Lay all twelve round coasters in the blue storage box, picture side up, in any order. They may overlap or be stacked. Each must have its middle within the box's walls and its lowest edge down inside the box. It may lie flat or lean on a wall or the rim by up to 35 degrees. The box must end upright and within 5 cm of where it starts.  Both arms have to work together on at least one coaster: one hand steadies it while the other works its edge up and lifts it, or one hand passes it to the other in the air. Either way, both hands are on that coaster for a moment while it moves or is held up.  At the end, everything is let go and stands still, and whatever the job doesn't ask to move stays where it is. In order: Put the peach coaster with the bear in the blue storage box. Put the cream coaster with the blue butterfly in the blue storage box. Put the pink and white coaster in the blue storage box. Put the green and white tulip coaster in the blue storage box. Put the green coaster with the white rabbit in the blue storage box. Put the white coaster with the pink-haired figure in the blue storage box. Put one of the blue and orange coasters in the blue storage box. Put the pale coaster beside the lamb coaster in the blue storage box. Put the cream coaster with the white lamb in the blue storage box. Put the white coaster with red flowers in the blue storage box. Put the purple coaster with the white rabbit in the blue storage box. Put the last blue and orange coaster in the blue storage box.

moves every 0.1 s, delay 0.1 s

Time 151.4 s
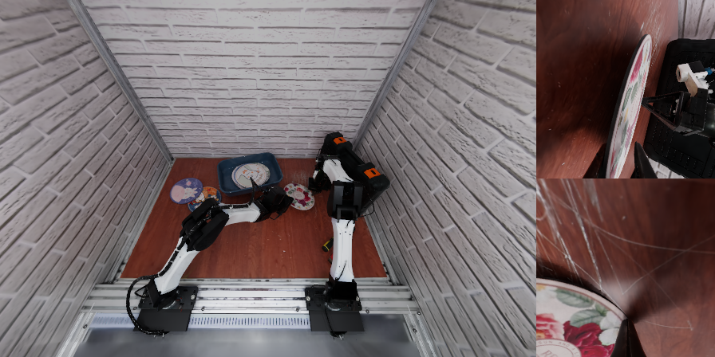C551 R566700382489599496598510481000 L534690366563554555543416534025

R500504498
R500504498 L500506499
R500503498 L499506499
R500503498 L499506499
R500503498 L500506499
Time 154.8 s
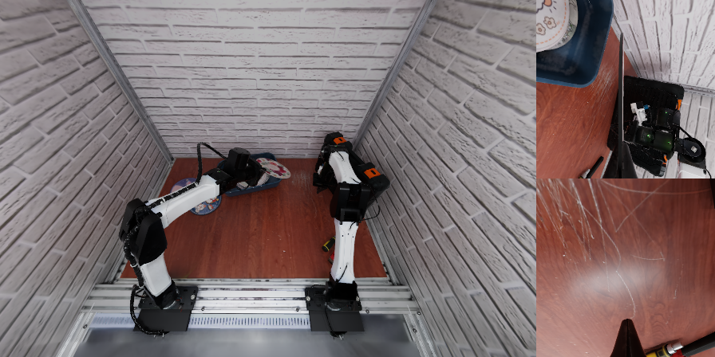C551 R568682374490599489598507480000 L497642378558551563538414535002

R501456489507499500500 L449500538497498503498
R501458492508499500500 L450517539495499503498
R501462491508499500500 L456532534494499503498
R500464490507499500500 L461536530494500502498
R501466493508499500500 L476537522497501501498
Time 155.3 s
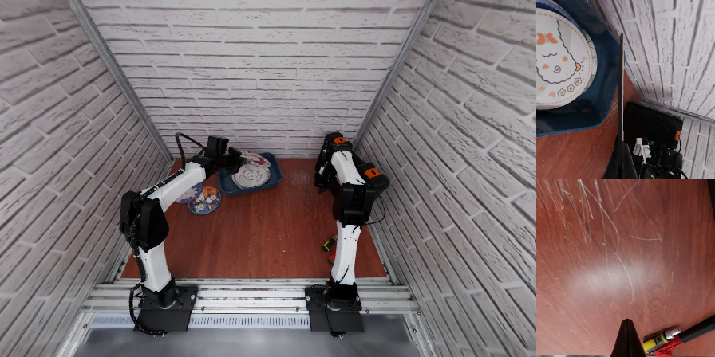C551 R568677369490599488598507480000 L474648395551557565538418542002

R501468496509499500500 L489537519
R501471497509499500500 L500538515502502499498
R501473499510499500500 L505542513503502498498
R501473501511500500500 L506538510503502498498
R502472502511500500500 L505529509504501498498
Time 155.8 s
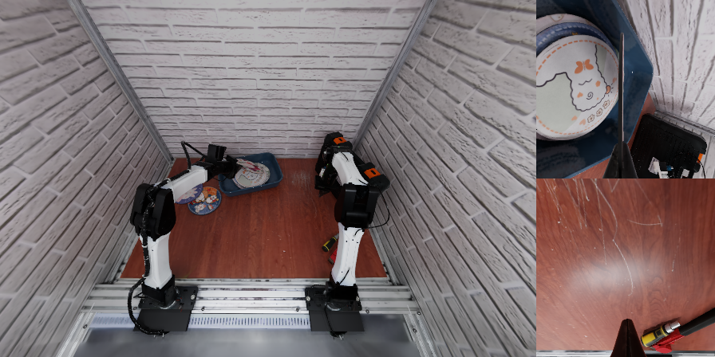C551 R568677365490599486598507480000 L468668401550562561539421548002

R502471505511500500500 L504510508505501498498
R502470507511500500500 L502504504503501499498
R502470507510500500500 L501502502
R502470506510499500500 L501502500
R502470505509499500500 L501502500
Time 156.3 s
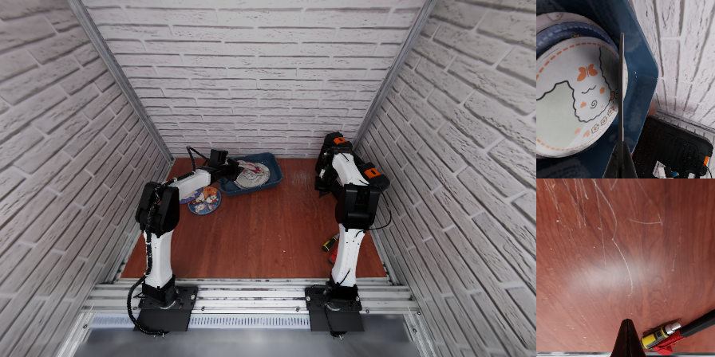C551 R568677364490599487598507480000 L469672403551559563539419544002

R502472505509499500500 L501502500
R501478504507500500500 L501502500
R500487503504500500500 L501502499
R499496502
hold
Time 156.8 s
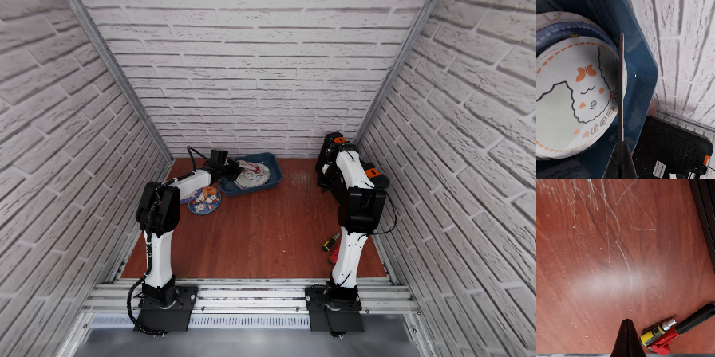C551 R568670366491599496598508481000 L469672403552558563538419544002

R499503499
R499503499
R499503499
R499503500
R499503500
R499503500
R499503500
R499503500
R499503500
R499503500 L500502500498500501524
R499503500 L500503500497500503524
R499503500 L497512497495500505518
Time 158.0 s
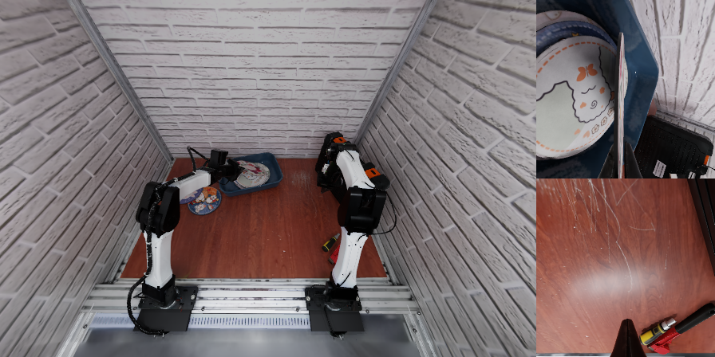C551 R568669366491599496598508481000 L469673402552559562539419544016

R499502500 L494516497494499506500
L492521496493499508500
L491525495491499510500
L490521496490499512500
L490514497489498513500
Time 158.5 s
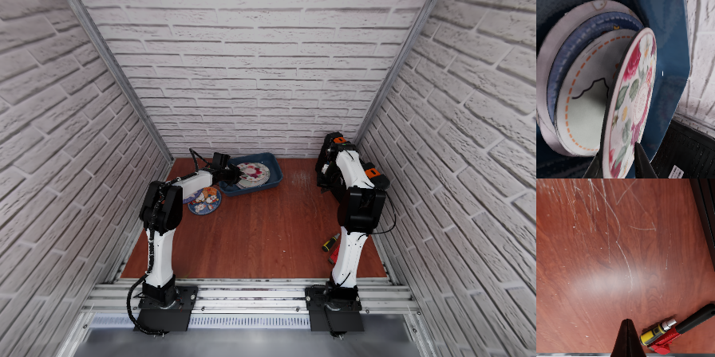C551 R568670366490599495598508481000 L468683399548570553545428553025

L486498495490498513500
L483486492492499513500
L473477491496500513500
L463471494500501513500
L450464504506503515500
